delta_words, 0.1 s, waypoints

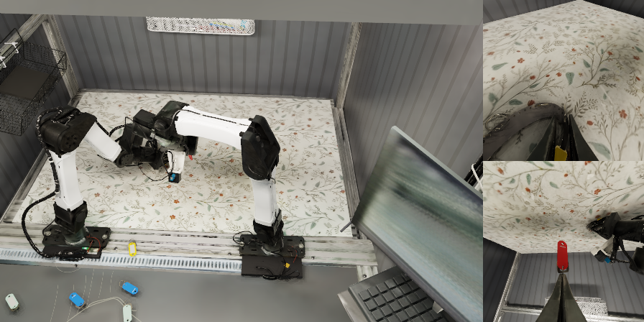R -170 826 830, 13 80 59, -98 2 18, 2. L -264 1021 976, 67 56 48, 62 -6 -78, 18. Camera 1045, 0 73 68, 100 0 0

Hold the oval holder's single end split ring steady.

R tipaway 0 close 2 L right 1 up 1 near 1 cw 1 open 1
